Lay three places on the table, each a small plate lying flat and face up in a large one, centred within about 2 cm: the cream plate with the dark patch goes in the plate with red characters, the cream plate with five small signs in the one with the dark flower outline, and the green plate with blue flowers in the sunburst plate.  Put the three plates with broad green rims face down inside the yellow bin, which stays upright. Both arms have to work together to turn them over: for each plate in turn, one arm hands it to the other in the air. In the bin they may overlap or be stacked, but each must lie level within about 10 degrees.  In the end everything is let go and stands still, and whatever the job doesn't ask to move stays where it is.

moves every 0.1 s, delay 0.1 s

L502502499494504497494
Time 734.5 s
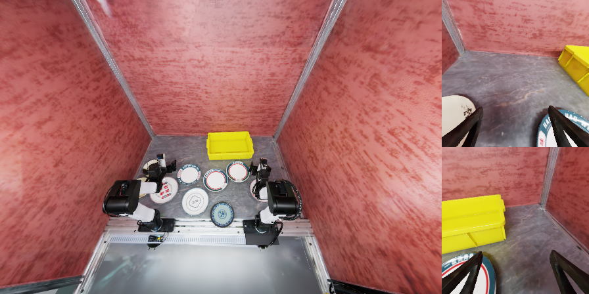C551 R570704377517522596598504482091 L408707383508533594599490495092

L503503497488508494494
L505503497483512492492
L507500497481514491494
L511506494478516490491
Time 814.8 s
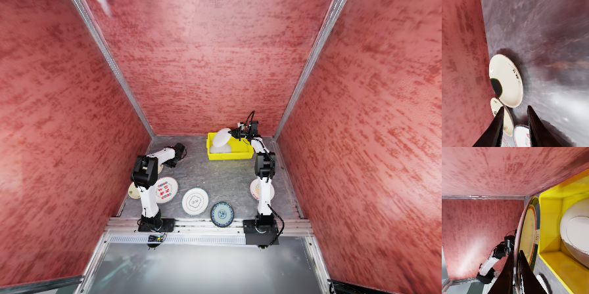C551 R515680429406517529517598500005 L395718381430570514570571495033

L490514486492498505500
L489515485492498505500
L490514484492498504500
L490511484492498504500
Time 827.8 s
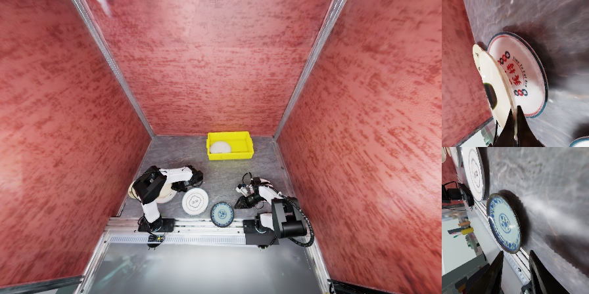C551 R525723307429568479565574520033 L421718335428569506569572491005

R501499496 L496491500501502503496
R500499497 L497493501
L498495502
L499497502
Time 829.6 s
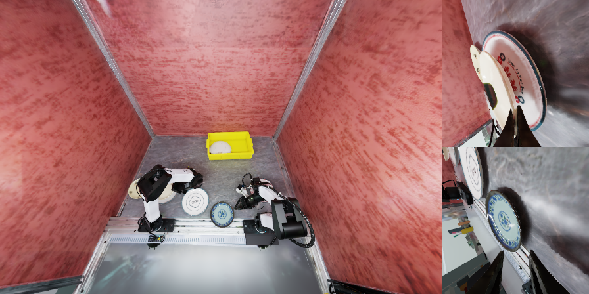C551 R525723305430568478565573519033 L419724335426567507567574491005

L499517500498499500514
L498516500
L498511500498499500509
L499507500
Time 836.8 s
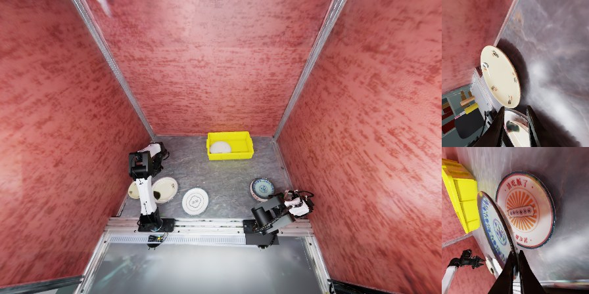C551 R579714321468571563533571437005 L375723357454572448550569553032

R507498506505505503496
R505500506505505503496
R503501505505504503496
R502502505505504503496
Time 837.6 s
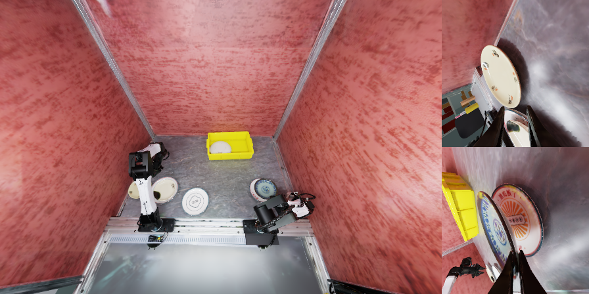C551 R582718321472571564530570435005 L375723357454572448550569552032

R500494505505502503496
R499493505505502504496
R498493505505502504496
R498493505505502504496
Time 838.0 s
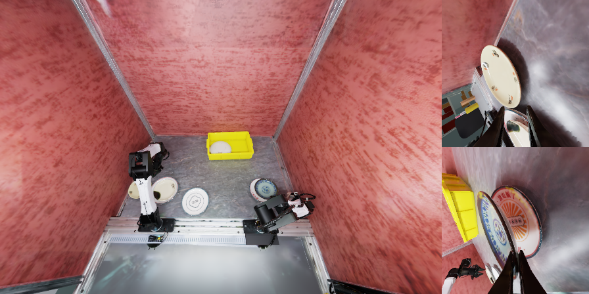C551 R583718321472571565530570435005 L375723357454572448550569552032

R498494504505501504496
R498495503503501503496
R498496502
R499497501
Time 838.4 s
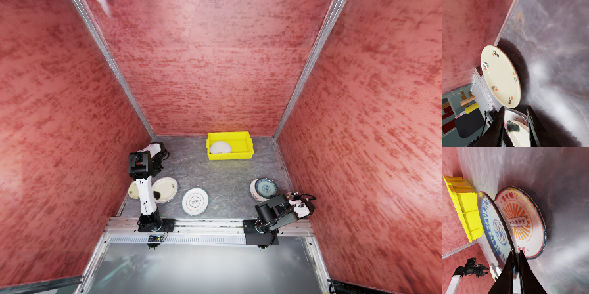C551 R582717322471568568526574437005 L375723357454572448550569553032

R500498500
hold
hold
hold
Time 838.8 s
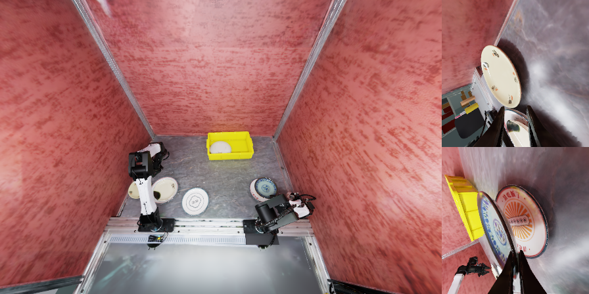C551 R582717322470567568525574438005 L375723357454572448550569553032

hold
hold
hold
hold
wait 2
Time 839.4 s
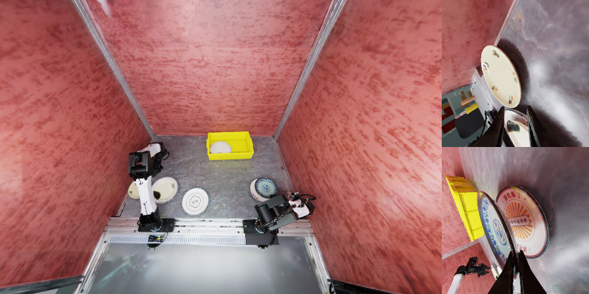C551 R582717322471567568526574438005 L375723357454572448550569552032

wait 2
R497512503499497502496
R495522506499495504496
R495523506499495504496
R495526504499497503496
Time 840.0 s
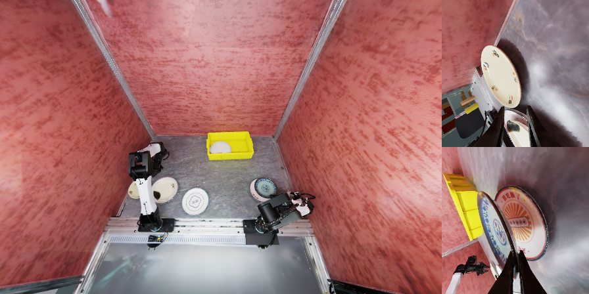C551 R582719323468567567527574438005 L375723357454572448550569552032

R496525502
R496523501
R496522501
R497519501
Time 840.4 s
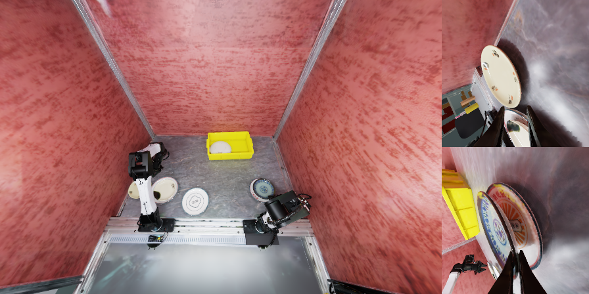C551 R581726324466567566528574439005 L375723357454572448550569552032

R497518501
R496515500
R494510502499501503514
R492506503499501503500
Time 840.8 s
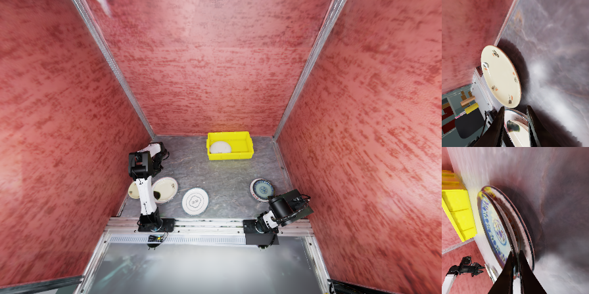C551 R582729325467568566529574439007 L375723357454572448550569552032

R492502502499501503509
R493499500499501503500
R493499499499501503500
R493500498499501504500
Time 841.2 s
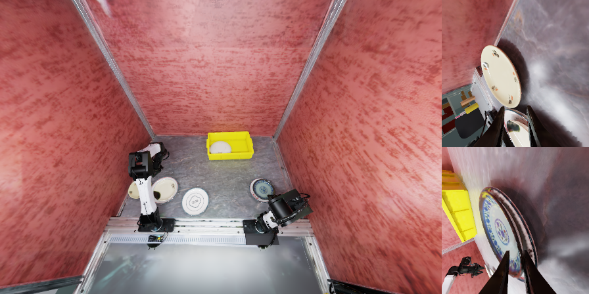C551 R582729325467567566529574439017 L375723357454572448550569552032

R493502498499501504500
R493502499499501503500
R494502499499501503500
R494502499499501503500
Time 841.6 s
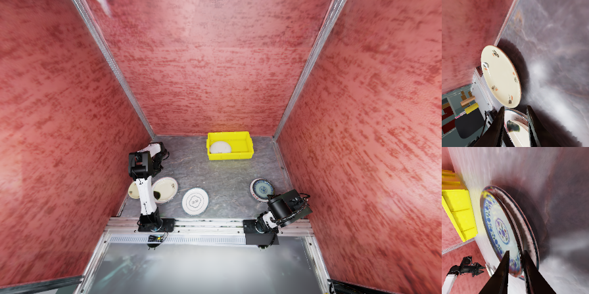C551 R582728325467567566528574439017 L375723357454572448550569552032

R494503499
R494503498
R496502499
hold
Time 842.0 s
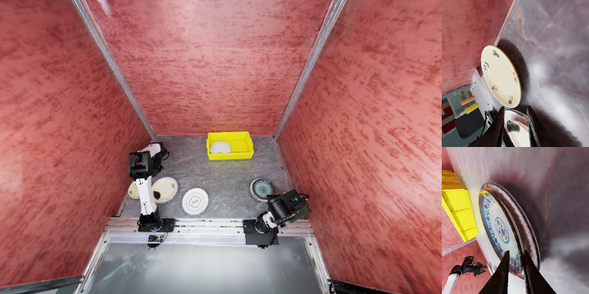C551 R580729325465567566526574438017 L375723357454572448550569552032

hold
hold
R503497495 L498507500
R505493491 L497515500501500501500
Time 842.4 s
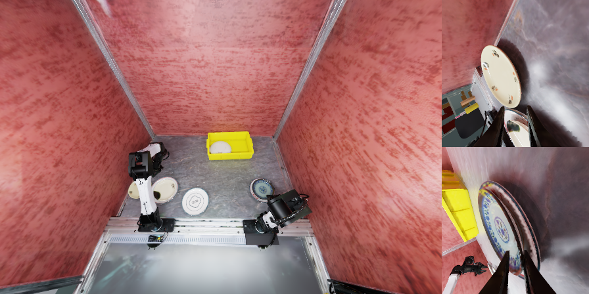C551 R580729325465567566526574438017 L375723357454572448550569552032

R507490487499499499505 L496521499
R510487485499499499505 L495527497
R509484484499498498507 L494527495
R507482481498497499505 L493525495
